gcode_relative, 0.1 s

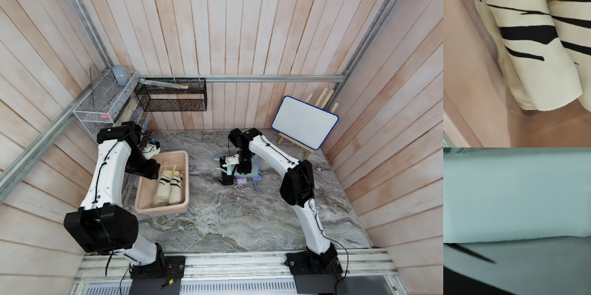R 391 -54 82, 1 0 -100, 100 -8 1, 47. L 294 354 215, 6 1 -100, -31 -95 -3, 65. Camera -49 62 800, 63 -1 -77, -2 -100 0

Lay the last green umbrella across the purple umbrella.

T1 G91 G1 X-0.5 Y-0.3 Z-6.6 A-0.3 B0.6 C0.0 S2.2
T2 G91 G1 X0.0 Y0.0 Z0.0 A0.0 B0.0 C0.0 S64.6
